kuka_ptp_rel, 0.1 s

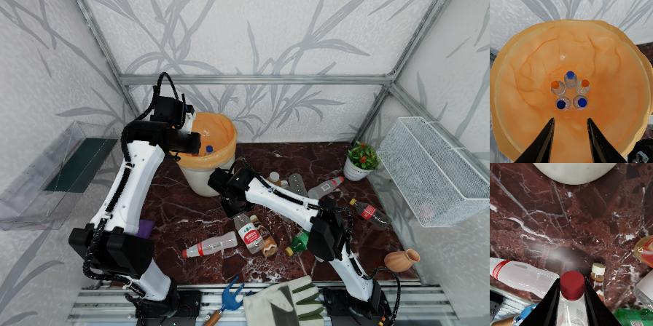R joints 57 133 125 -73 4 26, 282 92 106, 14 9 -99, 50 -87 -1, 29. L joints -7 97 111 -62 2 1, 434 239 317, 64 -11 -76, -16 -99 0, 44. Camera -49 59 795, 64 0 -77, -1 -100 0

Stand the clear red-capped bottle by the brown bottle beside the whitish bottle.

R: PTP_REL {A1 0.79, A2 -0.69, A3 -0.36, A4 2.01, A5 1.67, A6 -2.50}
R: GRIP(0.0)
L: PTP_REL {A1 0.34, A2 -2.69, A3 -1.92, A4 0.46, A5 0.27, A6 0.13}
L: GRIP(43.9)
